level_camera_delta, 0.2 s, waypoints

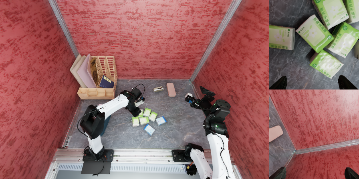R 393 539 418, -6 11 99, 29 -95 13, 82. L 0 771 404, 18 98 10, 65 -4 -76, 72. Camera 879, 0 77 63, 100 0 0

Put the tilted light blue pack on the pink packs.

R500500500500500500500 L537503505504505500501
